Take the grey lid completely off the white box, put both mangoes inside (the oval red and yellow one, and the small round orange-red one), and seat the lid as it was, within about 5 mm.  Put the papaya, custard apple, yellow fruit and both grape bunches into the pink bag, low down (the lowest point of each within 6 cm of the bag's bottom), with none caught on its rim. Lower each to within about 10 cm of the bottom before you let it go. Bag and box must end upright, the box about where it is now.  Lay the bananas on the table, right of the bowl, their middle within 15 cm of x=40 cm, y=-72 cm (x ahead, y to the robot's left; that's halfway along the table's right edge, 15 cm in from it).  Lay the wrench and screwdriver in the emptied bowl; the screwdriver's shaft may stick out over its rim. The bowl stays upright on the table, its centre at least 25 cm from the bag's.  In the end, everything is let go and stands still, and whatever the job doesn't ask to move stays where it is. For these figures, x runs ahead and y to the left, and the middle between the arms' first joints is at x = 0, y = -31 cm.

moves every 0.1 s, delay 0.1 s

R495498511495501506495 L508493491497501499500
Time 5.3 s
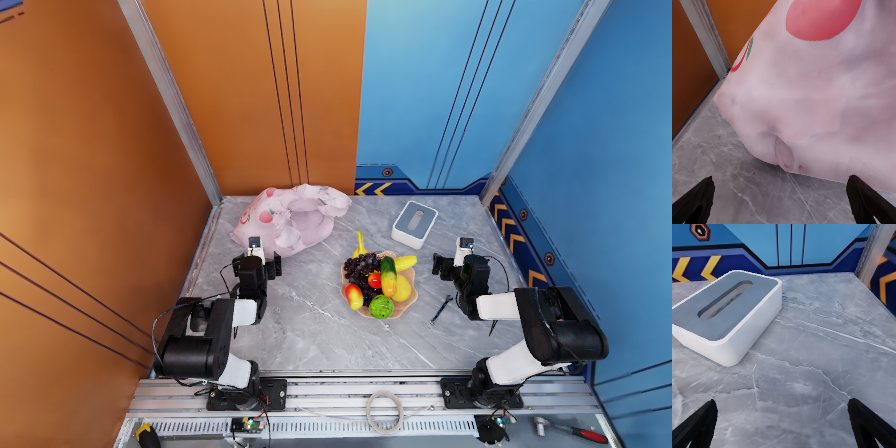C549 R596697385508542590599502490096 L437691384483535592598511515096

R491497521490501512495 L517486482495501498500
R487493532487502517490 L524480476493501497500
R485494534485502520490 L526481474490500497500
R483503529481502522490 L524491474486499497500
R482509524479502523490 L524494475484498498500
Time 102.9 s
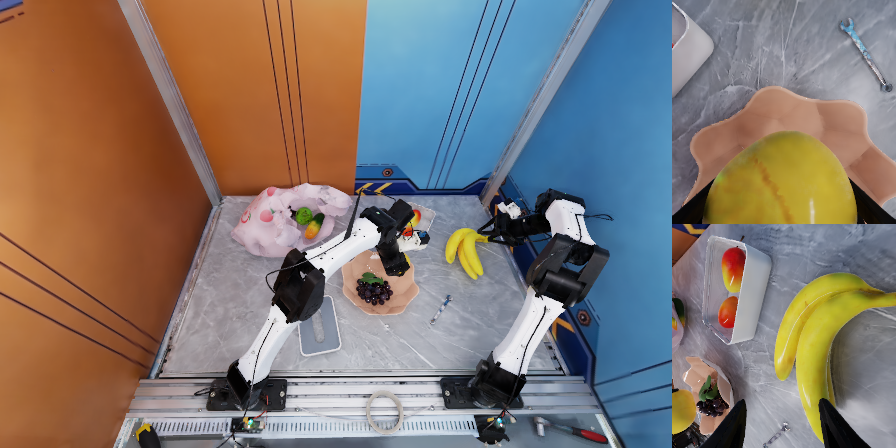C549 R623684396446577533579560488053 L546687371537593510522502402082

L500505501
L500505501
L500505501
L500503500
hold
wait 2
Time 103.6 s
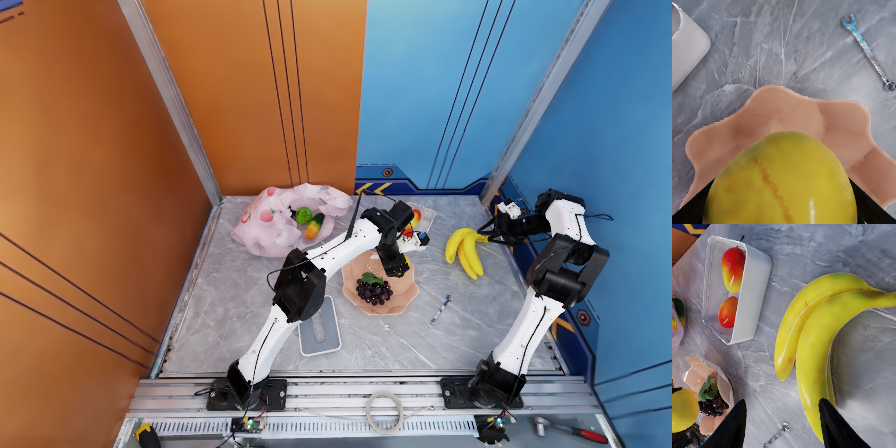C549 R623684396446577533579560488053 L546689371536593509522501402082

hold
L487499507500497501500
L474499513500493502500
L462497519500490502500
L457488523502488501500
L459475524505488500500
L462466524507488498500
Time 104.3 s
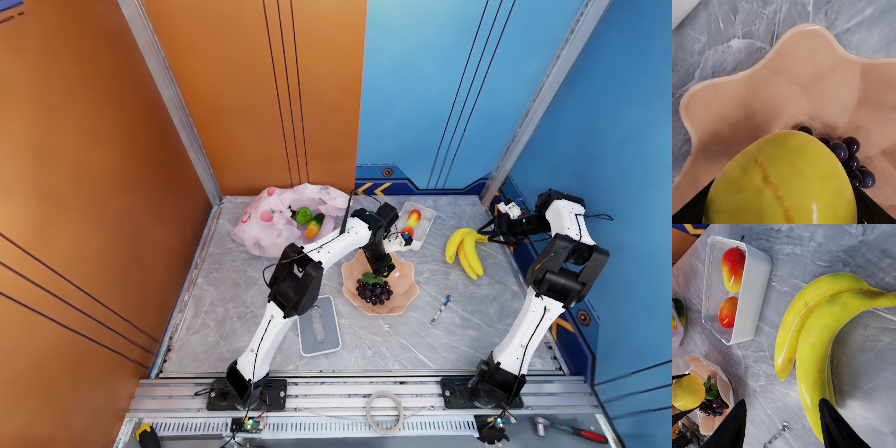C549 R623684396446577533579560488053 L534697376529595507531497405082

L463466523508488498500
L460471522507488500500
L459475522506487501500
L459477522505487501500
L458478521505487501500
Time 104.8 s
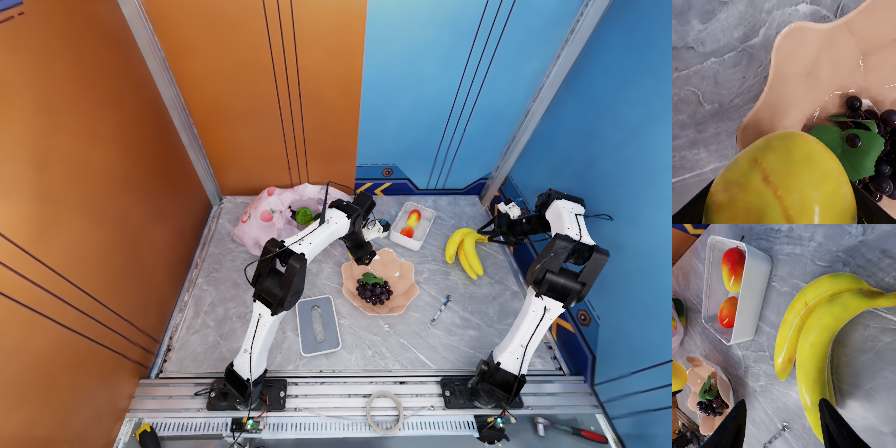C549 R623684396446577533579560488053 L519693385526596513544500410082

L458477521505488501500
L458476520506488502500
L458475520506488502500
L457476519505488502500
L457476519505487502500
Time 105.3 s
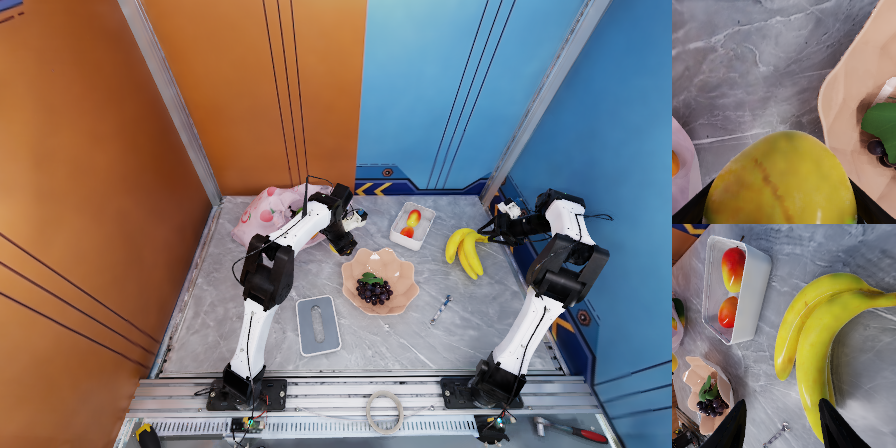C549 R623684396446577533579560488053 L505693393521596517556502417082

L456476518504487502500
L456476517504487503500
L457476518504488503500
L458475520505488503500
L459477521505488503500
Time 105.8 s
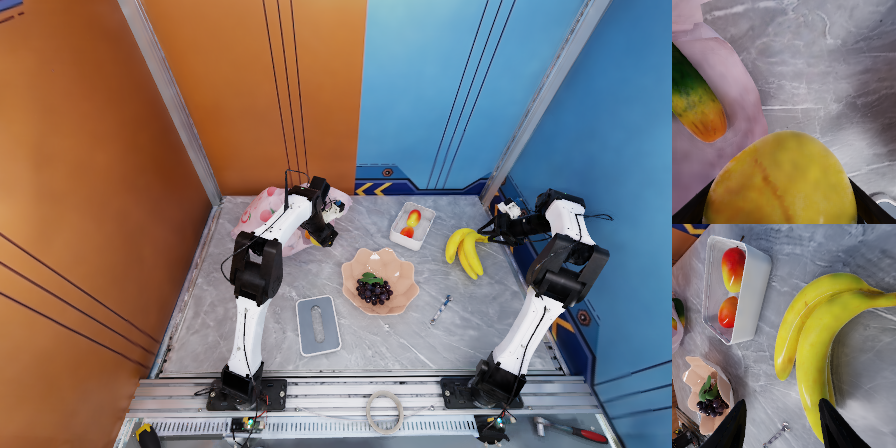C549 R623684396446577533579560488053 L486692401515596522569505428082

L458482520503487504500
L458489519502487504500
L457495519500488504500
L459505516499489505500
L461511515498490505500
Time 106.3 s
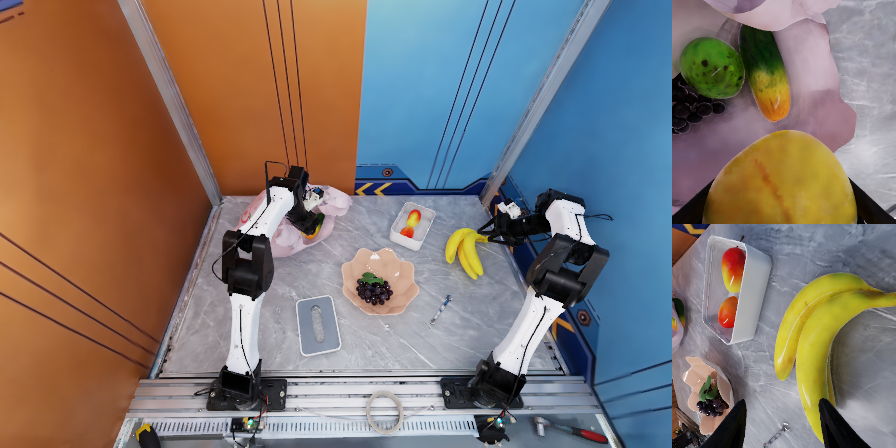C549 R623684396446577533579560488053 L472688410510596527578509439082

L468516511498492504500
L475518511499494503500
L482518510500496503500
L487517509501497502500
L490518506
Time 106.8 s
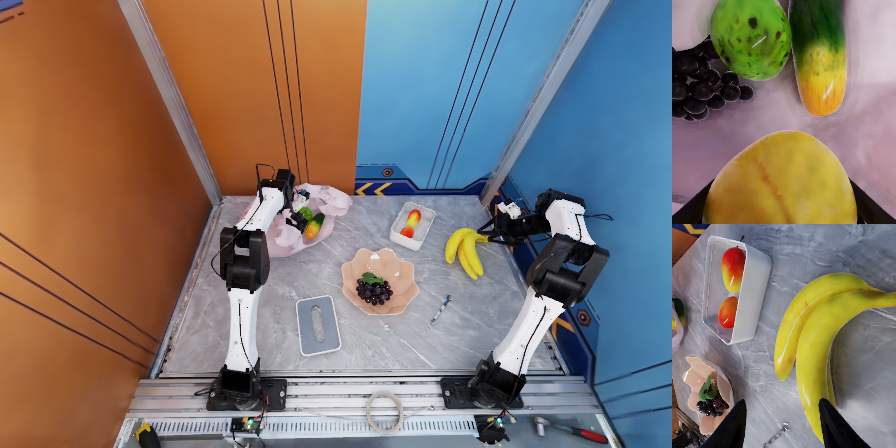C549 R623684396446577533579560488053 L460696414505597524584509446082

L492513503
L493511504
L494509504
L494509504
L493510502
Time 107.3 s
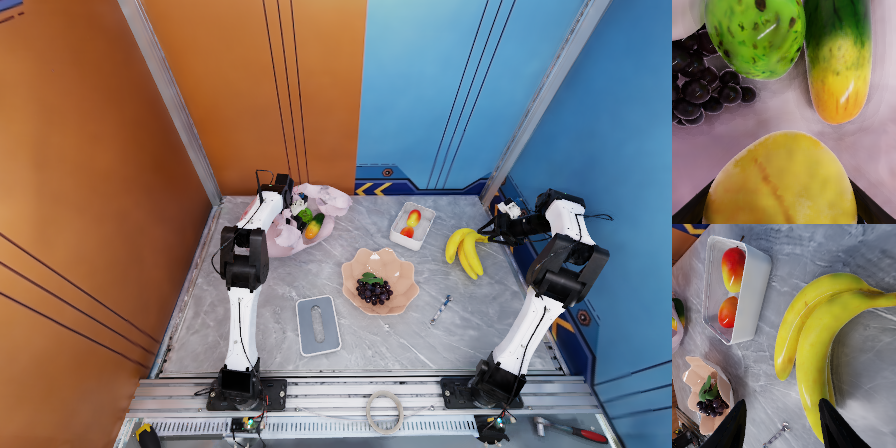C549 R623684396446577533579560488053 L458702416505597525585509447082

L493510502499500502500
L494510502
L494509502
L495505502
L496501501
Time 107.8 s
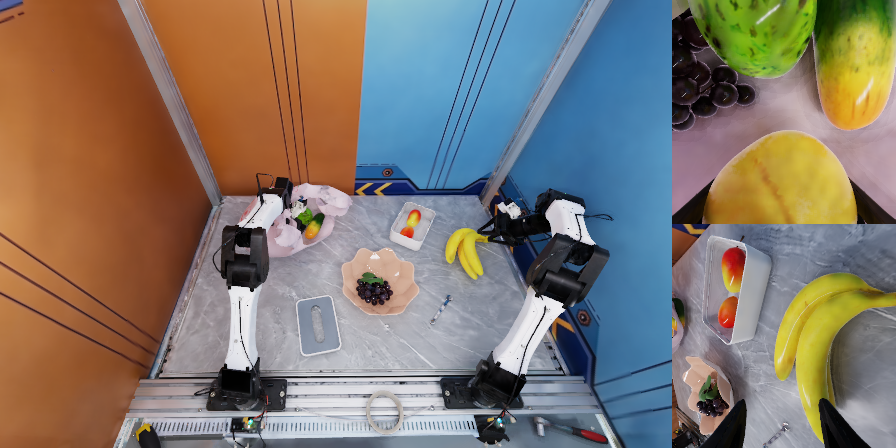C549 R623684396446577533579560488053 L457706416504597524585509448082

L496500501500500502514
L496500500500500502514
L496500499500500502510
L496500499
L496500499
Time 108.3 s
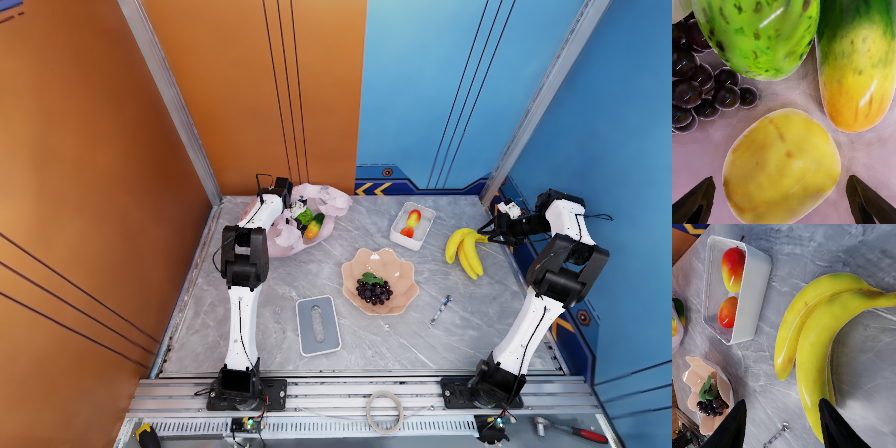C549 R623684396446577533579560488053 L457706416504597524585510447095

L497499500
L498499500
hold
hold
hold
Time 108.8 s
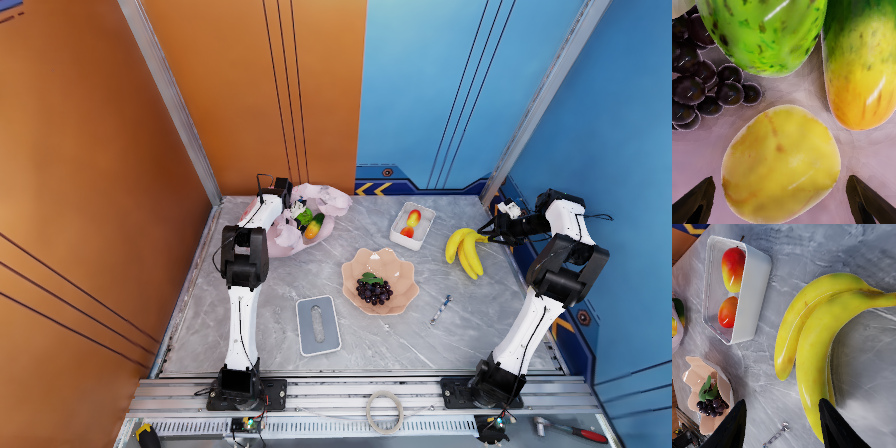C549 R623684396446577533579560488053 L456706416503597524584511447095

hold
R491503488498504497500 L503485499501500500500
R482507477496507493500 L505471498502500499500
R476507466494511490500 L507458497504500499500
R474497469496512486500 L509446499506500499500
R478494475499513484495 L515439494507503499500
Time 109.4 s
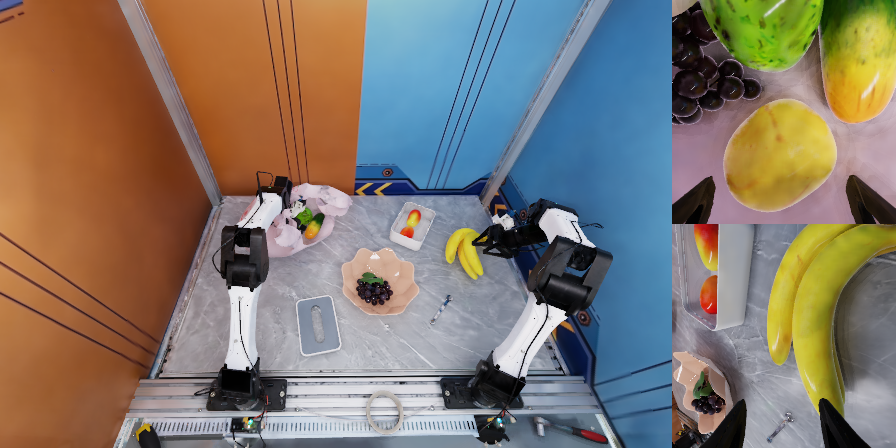C549 R618690387449581528579557479053 L456705415502597523584510447095

R481499474498515484495 L520434491508506499500
R482505472496516485495 L529440483507512498500
R482507471495517485500 L534449478506516498500
R482506471495517485500 L537464473504520498500
R482505470496517485500 L538477469502523499500
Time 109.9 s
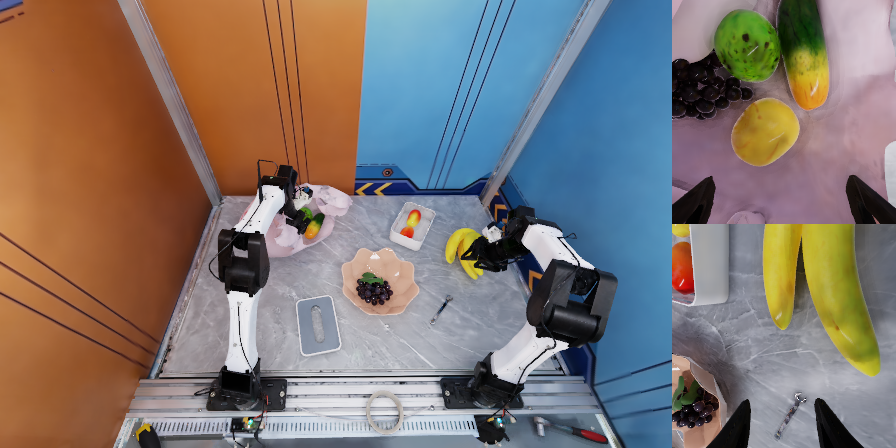C549 R605691373469591527585539465047 L463689412505596527579513440095

R483505469496518485500 L539485467500524499500
R484506468496519485500 L540485470501525498500
R484507467495519485494 L540483471502525497500
R484508466495519485494 L540481470503525497500
R485509465495520485495 L540480470503525497500
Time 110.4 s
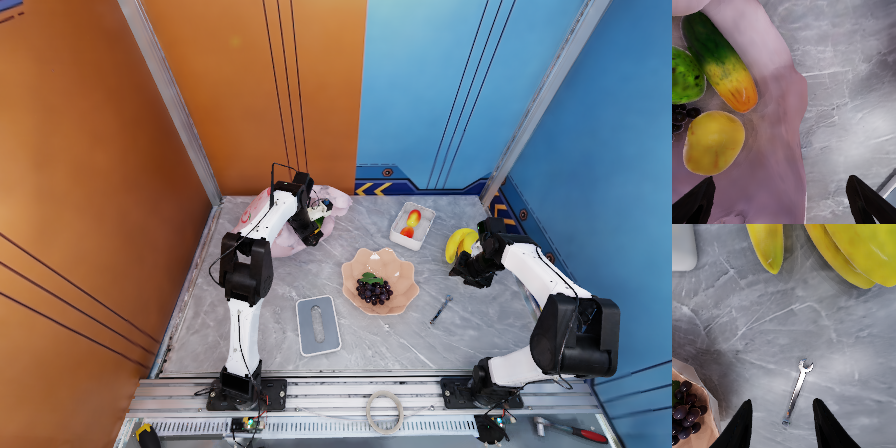C549 R593693360488597523585522451043 L476688400511597521558511419095

R485509462494520485500 L541481471503525496500
R486509460494521484500 L540482471502525496500
R487509459494521484500 L539484469502525496500
R497507470496518488500 L539484468501525497500
R508503481499515491500 L539484466501525497500
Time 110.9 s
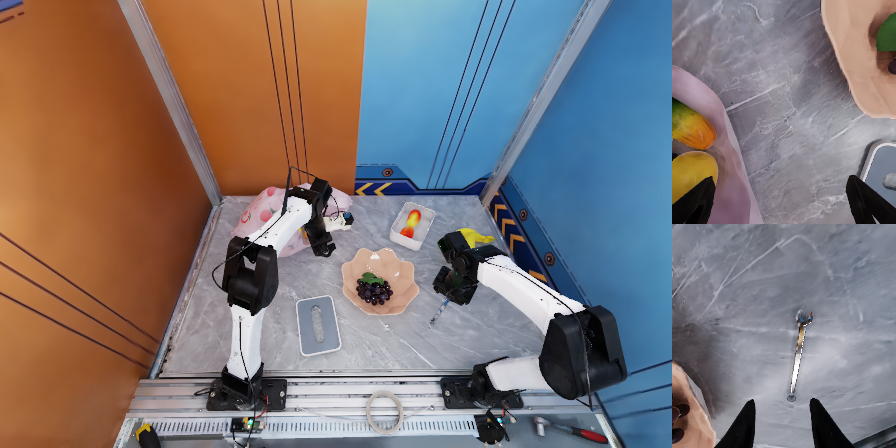C549 R581697347506599514579504439040 L490687390516597516531510405095

R514501491501512494500 L539483466500525496500
R512500493501508495500 L537483465500525496500
R510500493501505496500 L536483464499525496500
R510500493501504496500 L536483464500525497500
R508500495501502497500 L537482464500525496500
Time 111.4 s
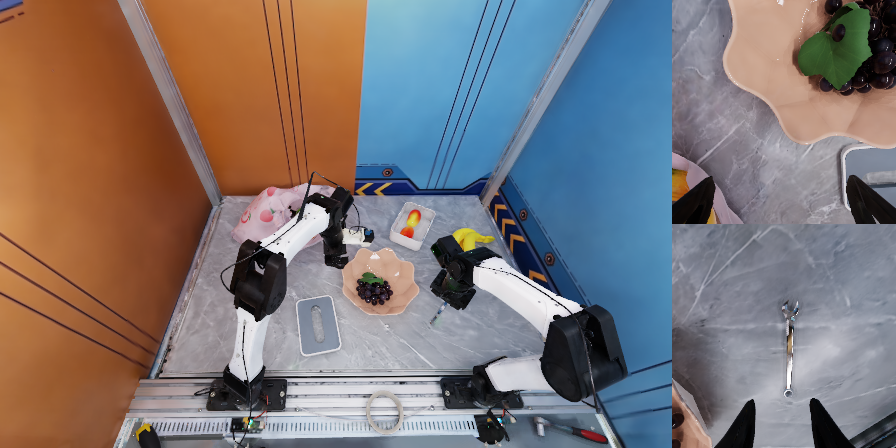C549 R582697345512598513573501432040 L504688379520598509501509400095

R505500497 L538481465500525496500
R503500499 L527481476500518496500
L525482479500516496500
L523487479498515497500
L522491478498515497500
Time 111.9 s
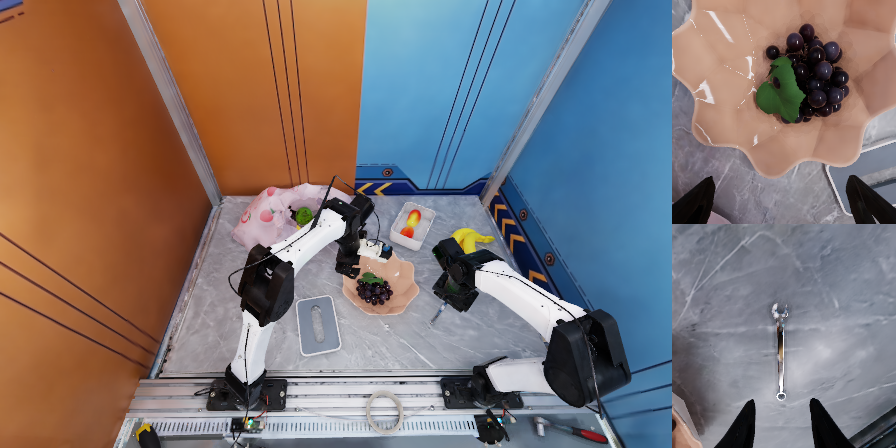C549 R584697344514598514572499431040 L515685369522597504475509404095

L519494482497511498500
L517498482496510498500
L515497484496509498500
L514497485497508498500
L514496486497508498500
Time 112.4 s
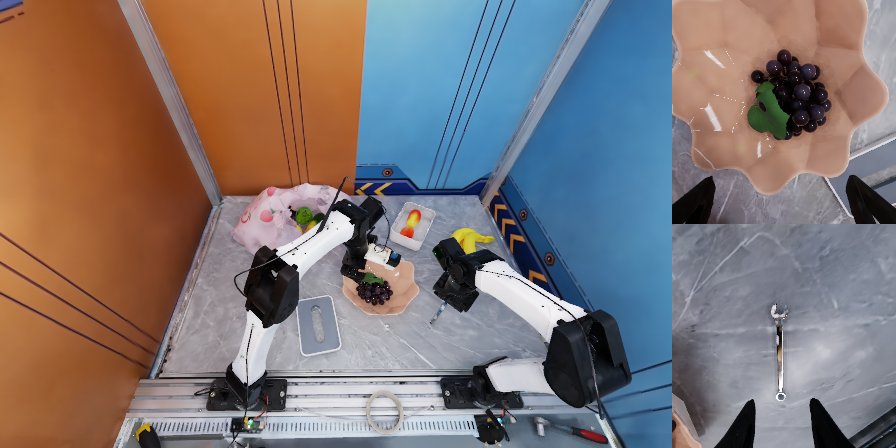C549 R584697344515598514572499431040 L521684365523597500463509407095

L514495487497507498500
L514496486497507498500
L513496486497507498500
L512497486497506498500
L510496489497505498500
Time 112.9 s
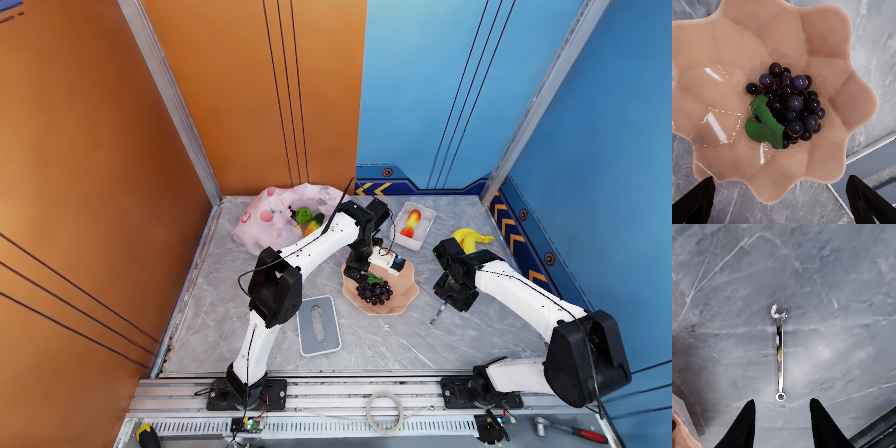C549 R584697344515598514572499431040 L524684362522597498457508410095

L508497491497503498500
L507496492497502498500
L507496492497502498500
L506496493497502498500
L506496493497502498500
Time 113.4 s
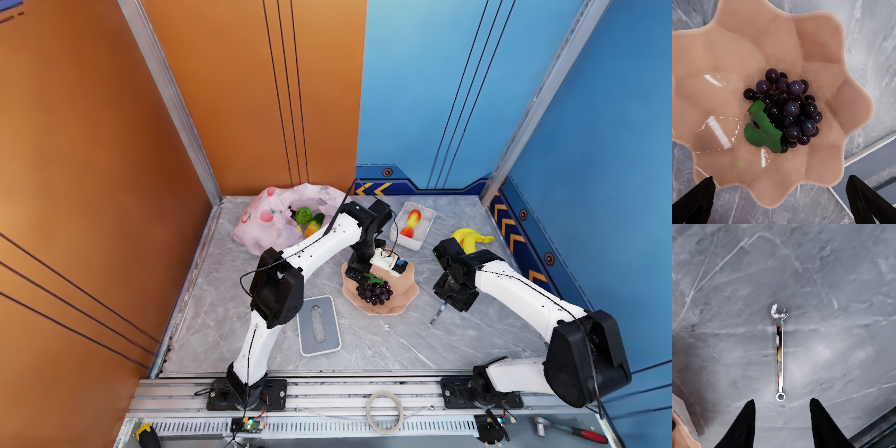C549 R584697344515598514572499431040 L525684361522598498455508411095

L504497494497501498500
L503499495
L502500497
hold
hold
